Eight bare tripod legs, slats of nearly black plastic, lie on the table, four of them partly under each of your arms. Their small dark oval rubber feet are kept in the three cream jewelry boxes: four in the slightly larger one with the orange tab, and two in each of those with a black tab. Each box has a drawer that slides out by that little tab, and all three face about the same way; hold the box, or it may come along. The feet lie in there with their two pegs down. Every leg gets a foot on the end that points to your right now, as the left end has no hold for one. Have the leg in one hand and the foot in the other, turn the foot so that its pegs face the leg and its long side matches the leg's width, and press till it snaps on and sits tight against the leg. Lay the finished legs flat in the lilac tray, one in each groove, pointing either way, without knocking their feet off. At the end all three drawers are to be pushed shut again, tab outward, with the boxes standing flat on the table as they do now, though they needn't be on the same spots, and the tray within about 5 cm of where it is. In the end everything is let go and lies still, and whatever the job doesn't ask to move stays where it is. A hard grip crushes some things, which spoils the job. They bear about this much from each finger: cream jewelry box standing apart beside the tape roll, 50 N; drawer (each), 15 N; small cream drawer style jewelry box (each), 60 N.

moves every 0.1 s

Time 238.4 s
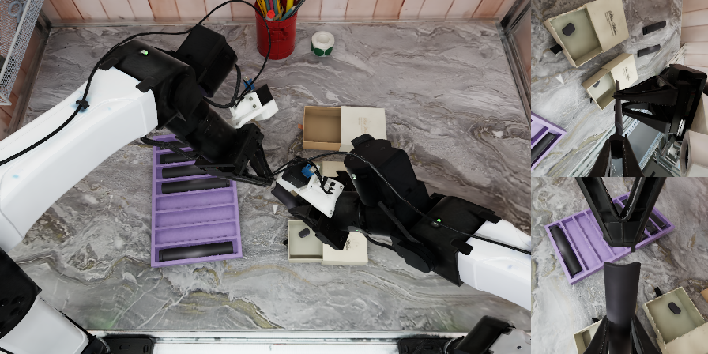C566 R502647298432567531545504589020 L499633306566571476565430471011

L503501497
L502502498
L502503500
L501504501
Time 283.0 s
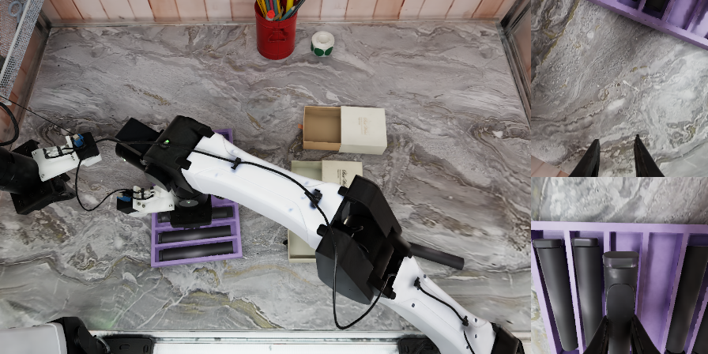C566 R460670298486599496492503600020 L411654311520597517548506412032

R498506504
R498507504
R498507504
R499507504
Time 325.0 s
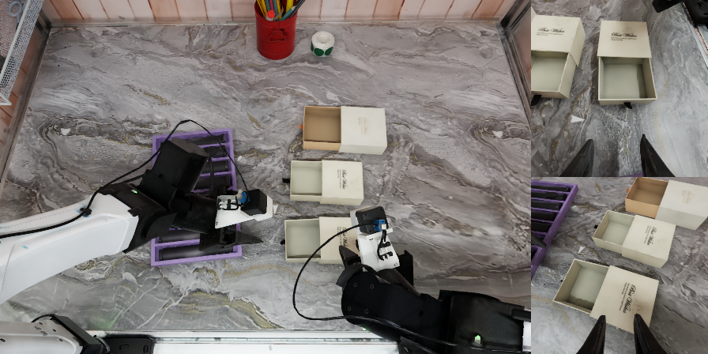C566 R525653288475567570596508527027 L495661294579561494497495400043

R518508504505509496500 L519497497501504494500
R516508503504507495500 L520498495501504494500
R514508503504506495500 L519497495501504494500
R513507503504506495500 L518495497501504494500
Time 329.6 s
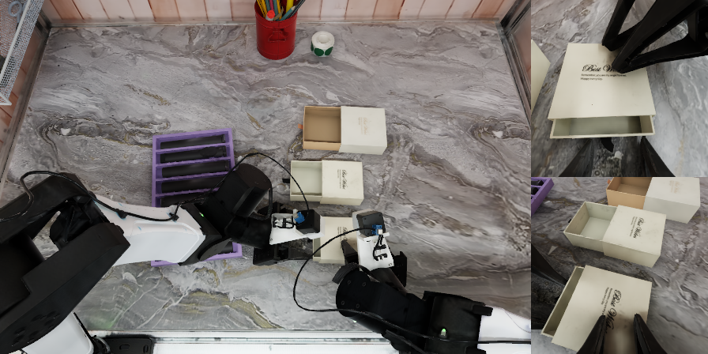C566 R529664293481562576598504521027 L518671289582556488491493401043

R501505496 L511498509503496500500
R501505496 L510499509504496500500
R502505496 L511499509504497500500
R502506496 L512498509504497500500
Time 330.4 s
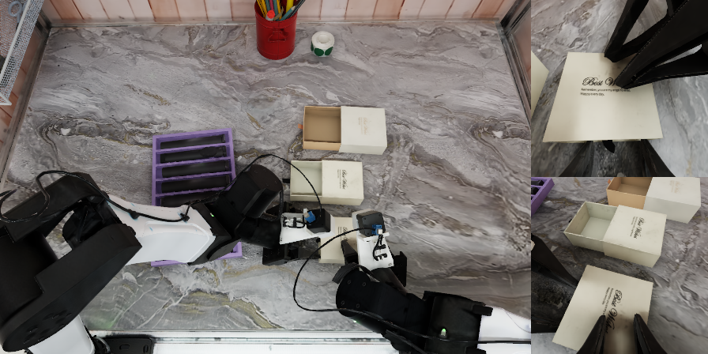C566 R529664293481562576598504521027 L522671289582556489492493401043

R502506496 L504498508504498500500
R502506496 L504498508504498500500
R502506496 L504497507504498499500
R502506496 L503497505503499499500
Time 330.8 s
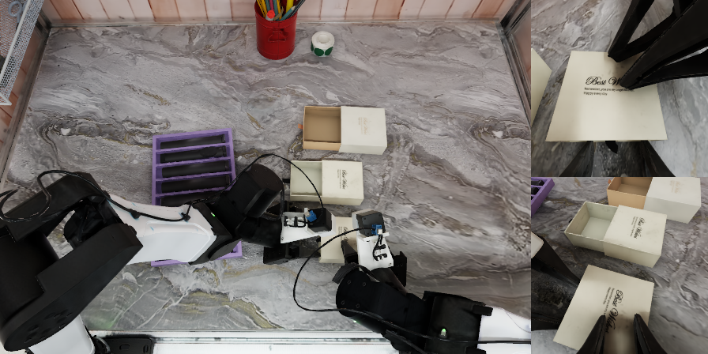C566 R529664293481562576598504521027 L522672290582557490493493400043

R502506496 L503497505503499499500
R502506496 L503497504
R502506496 L503496504
R502506496 L503496503
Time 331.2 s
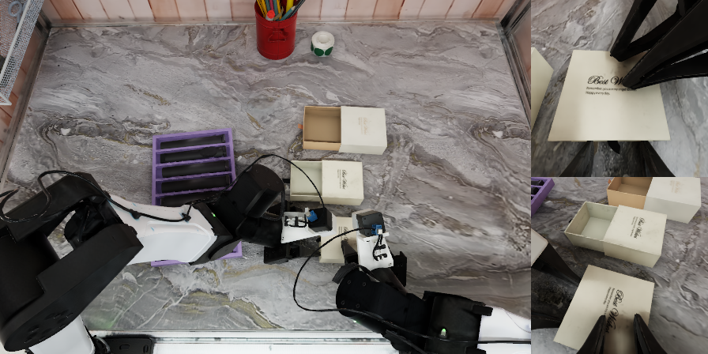C566 R529664293481562576598504521027 L522672290581557492494494400043

R502506496 L503496503
R502506496 L503496502
R502506496 L502496502
R502494496 L491488502
R502483496 L480480502
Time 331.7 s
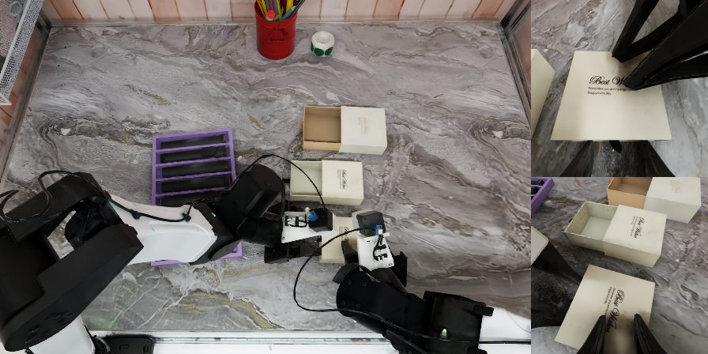C566 R529664292480563575597504522027 L522671291582557493494496400043

R502469496 L474467508
R501457500 L468461509
R502461517503503500500 L466477513494503504500
R506474530503504500500 L467494516490504506500
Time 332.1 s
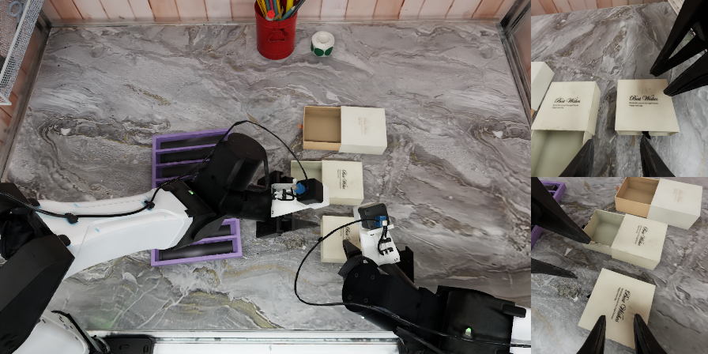C566 R529656292479567572597505523027 L519654302586550500496507400043

R508487534503504499500 L469509513488505508500
R502489539505502501500 L469517511487506508500
R494486541506500503500 L471522508486506508500
R492484543508500505500 L473521507486506507500
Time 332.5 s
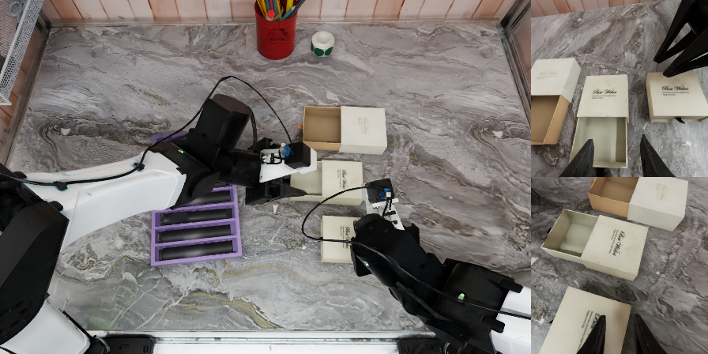C566 R534661301487571569598500519027 L514652315585552500496508400043

R489480534509499505500 L477519497486505506500
R487476532510499506500 L480521492486505505500
R488475532510500506500 L481524489486505504500
R491477533510502506500 L481526491486504504500
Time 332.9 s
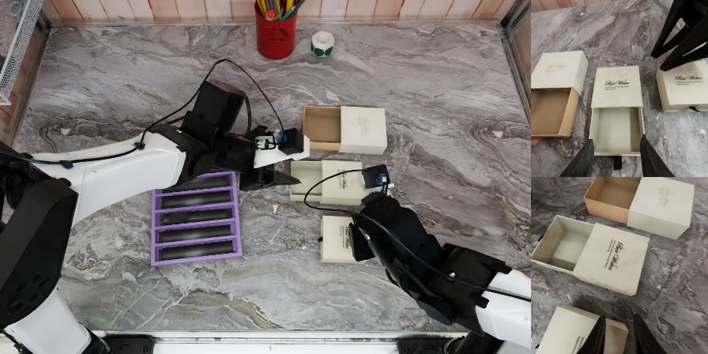C566 R534662307485571568598501521027 L512654320584554498493507400043

R492477530510502506500 L481524492487503504500
R492476528510502506500 L484520489487503503500
R493475527510503505500 L485517488487503503500
R493476526510503505500 L485517488487503503500
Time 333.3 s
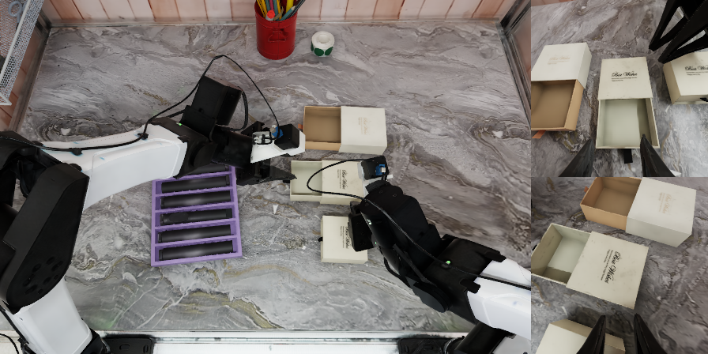C566 R534663310484571569598502521027 L510657323584554498493507401043

R494477525510503505500 L485518488487503503500
R495477525509503504500 L485519487487502503500
R495477524509503504500 L485518485486502502500
R494476521509503504500 L486516482486502502500
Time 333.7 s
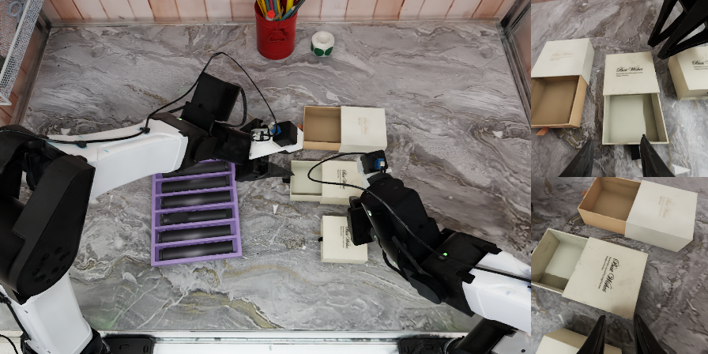C566 R534663313484571568598502521027 L510658325584555497492507401043

R494476519510503504500 L487514482487502502500
R495476517509504504500 L488513481487502502500
R495476517509504504500 L488513481487502502500
R496477517509504504500 L488513481487502502500
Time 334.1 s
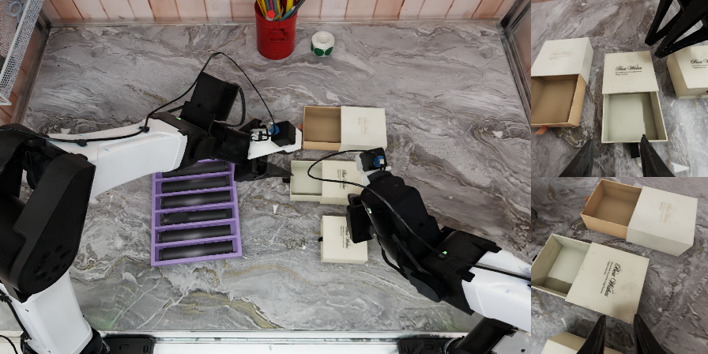C566 R532661314482569570598503522027 L509658325584554496491506401043

R497480515508504503500 L489513482487501503500
R500487510506504502500 L491512484489501503500
R503493506504503500500 L494510486492501503500
R503497502 L495508489494500502500
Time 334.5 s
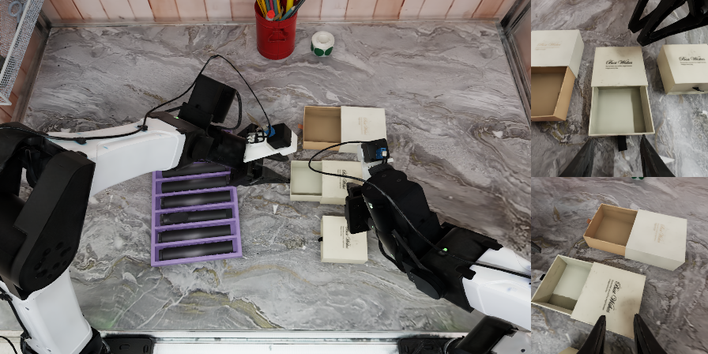C566 R532657318483565574598504519027 L507660322583555491490498401043

R502498501 L496506493496500502500
L498503497
hold
L500499502
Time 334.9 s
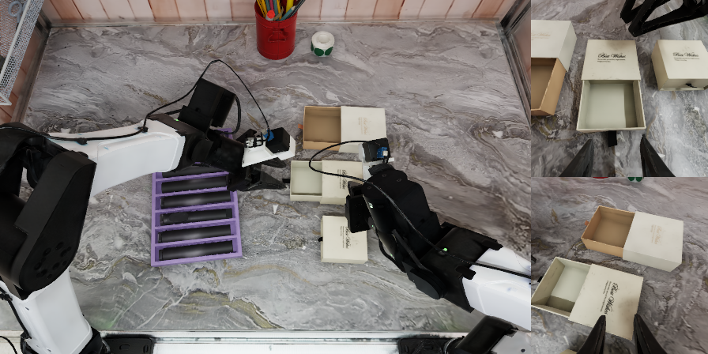C566 R532657318484564575598503519027 L506662320582556488490494401043

L501498503
L501498503
L501498503
L501498503
L501498503
L501498503
L501498502
L501499502
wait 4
R499513505 L499508503
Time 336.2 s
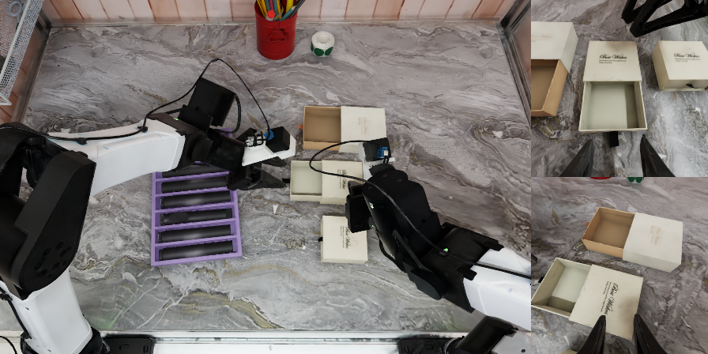C566 R532656318484564575598503518027 L506661320582556489490495401043

R497524510499501500500 L498516504
R497531510 L497523504
R497532505 L496525504
R497519501 L499517502
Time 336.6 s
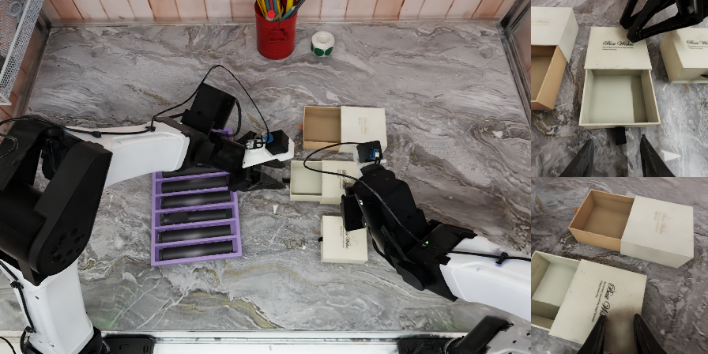C566 R532664321486565574599502516027 L506668322582556489491495401043

R497508501502499503500 L501510499
R499508498 L504505497
R500508497 L506505496
R500509497 L508506495
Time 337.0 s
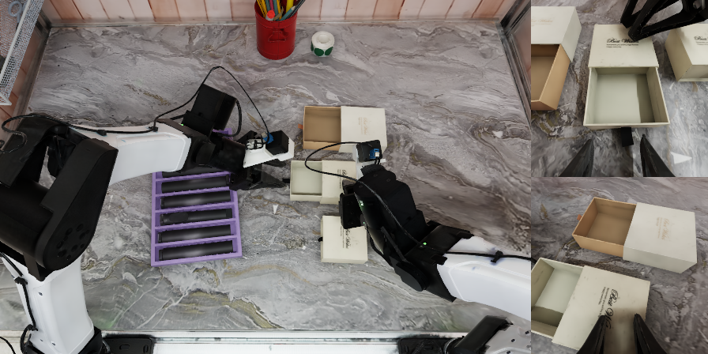C566 R532664322484563576598504517027 L506668323583555491491497400043

R501509496 L509507495
R501508496 L512506494
R502508496 L513505495
R502508496498499498500 L514504497
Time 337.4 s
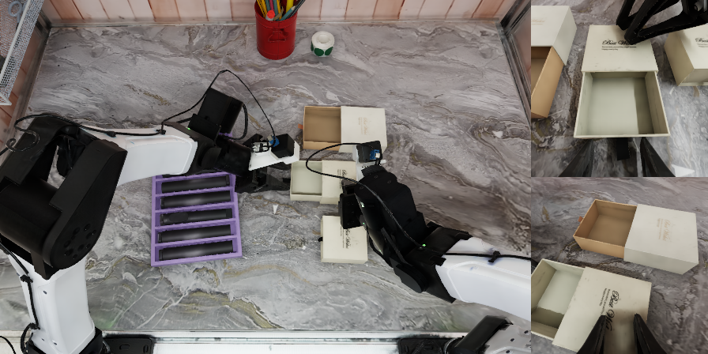C566 R531664322484562577598505517027 L509670322583555489490496401043

R502508496497499498500 L514504498
R503508495497499498500 L515503498
R503507495497499498500 L516503497
R503507495497499498500 L517502498
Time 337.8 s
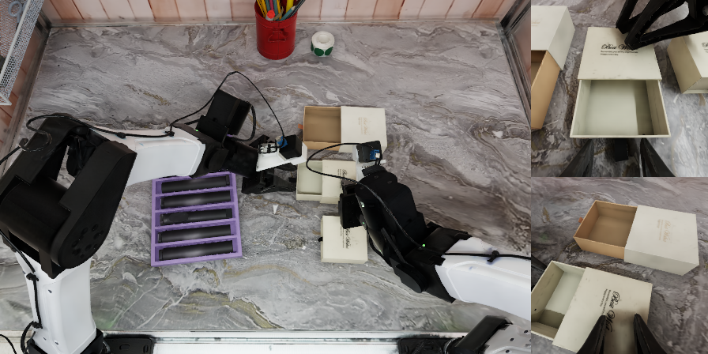C566 R531664322483562577598505517027 L512671322582556489490495401043

R503507495497500498500 L517501498
R503507495497500498500 L518500498
R503507495497500498500 L518500498
R503507495497500498500 L518500499
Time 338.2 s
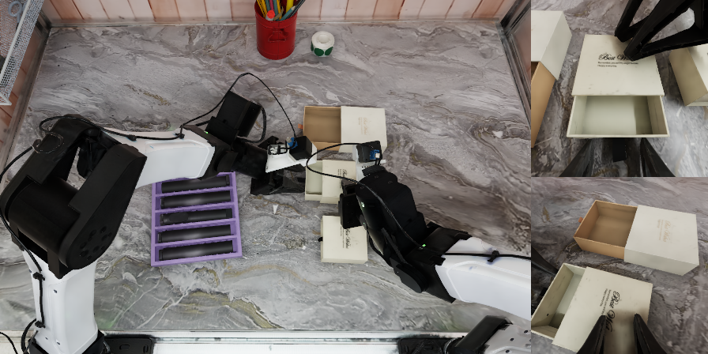C566 R531664322483562577598505517027 L517671321582556489490495401043

R502507495497500498500 L518500499
R502506495497500498500 L517500499
R502506496497500498500 L516500499
R502505496 L515500499
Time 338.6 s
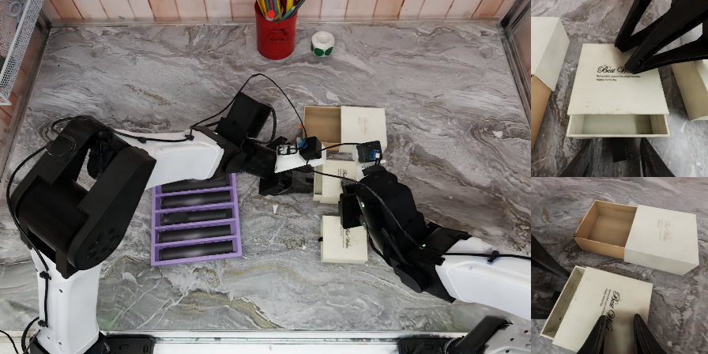C566 R531664322483562577598505517027 L520671321582556489490495401043

R502506496 L514500499
R502505496 L514500499
R502505496 L514500499
R502506496 L511500499
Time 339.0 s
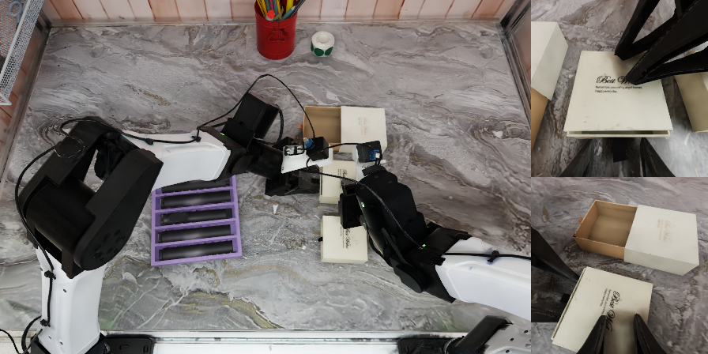C566 R531664322483562577598505517027 L523671321582556489490495401043

R502505496 L508500499
R502505496 L506500500
R502505496 L506500500
R502505496 L506500500
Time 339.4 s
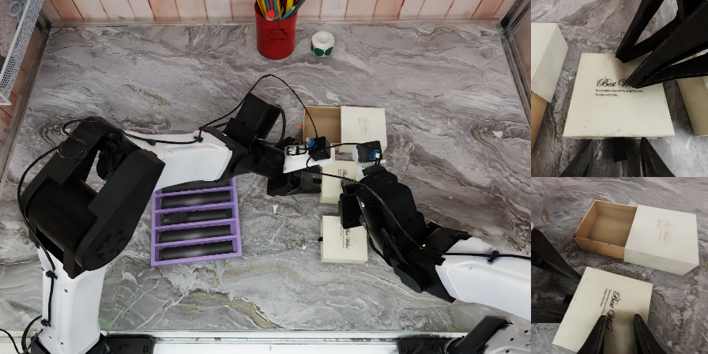C566 R531664322483562577598505517027 L524671321582556489490495401043

R502506496 L505500499
R502505496 L503500500
R502505496 L502500500
R502505496 L502499500
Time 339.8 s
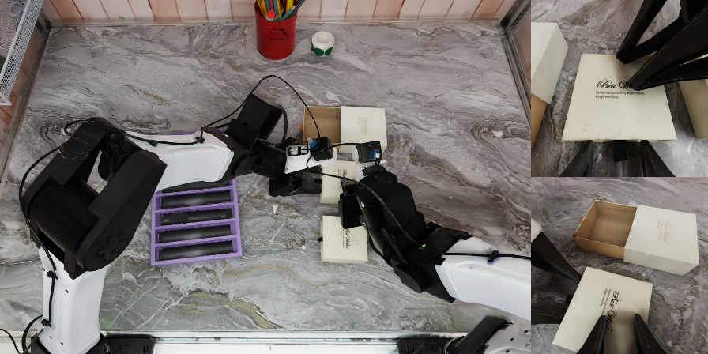C566 R531664322484562577598505517027 L524671321582557490491495401043

R502505496 L502499499
R502505496 L502499499
R502505496 L502499499
R502505496
R502505496 L502499499
R501505496
R501505496
R501505496
R501493496 L490491500
R501480496 L479483500
R501465496 L473469507
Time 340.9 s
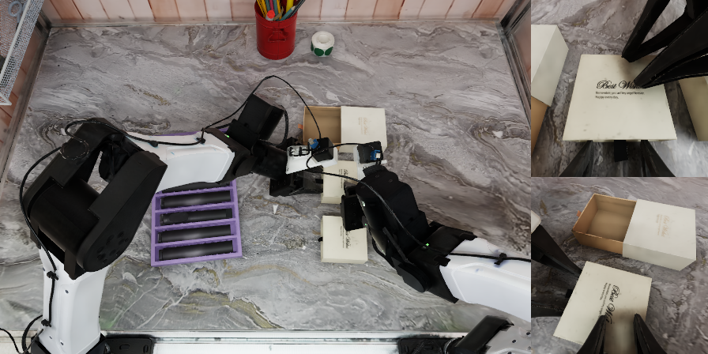C566 R533664320485566574598503518027 L524670321582557490491496401043

R499452500 L469455511
R501454520504503502500 L469457525
R504462537507507504500 L473466534
R508475542507508504500 L477480530497501501500
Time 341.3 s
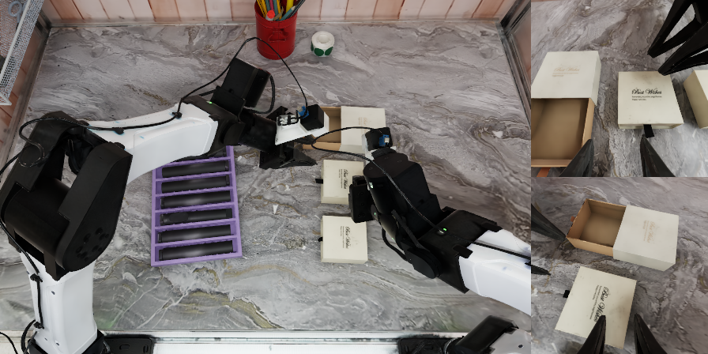C566 R536659322489570570599501514027 L520656332584554494492502400043

R507480547508508503500 L476497526494501502500
R504476551510508504500 L475511523491501504500
R502472555513508505500 L475514522490501504500
R497468548515505506500 L477510514491501503500
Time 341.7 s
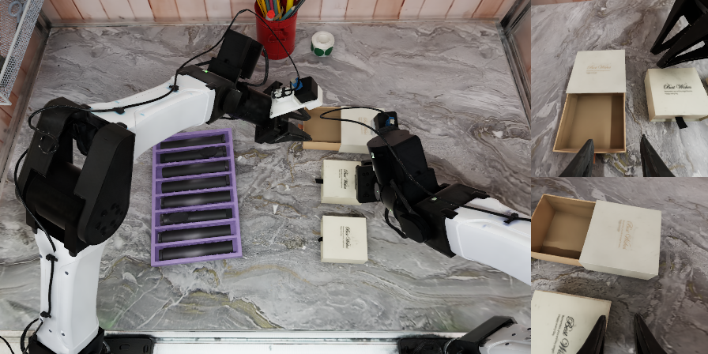C566 R542664331498574567600499505027 L518656344583555494492502400043

R496467544515504506500 L479509509492501502500
R495466543515504506500 L481510506492501502500
R495466544515505506500 L483512508493501501500
R495467541515504506500 L482513507493500501500
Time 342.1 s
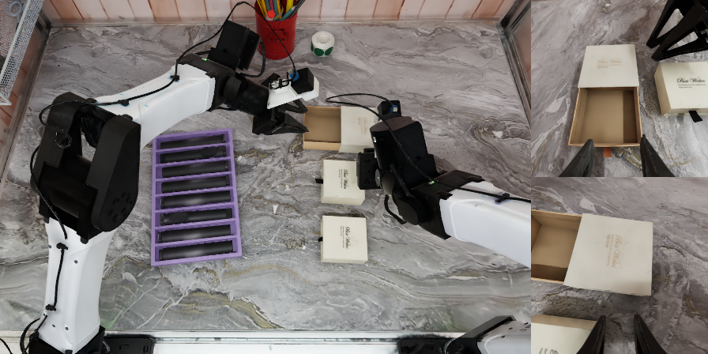C566 R544664336500574567600499501027 L517657348583555493491501400043

R495467538515504505500 L481511505493500501500
R495467536515503505500 L482509504493500501500
R495466536515503505500 L483506504494500501500
R495466535515503505500 L483507503494500501500
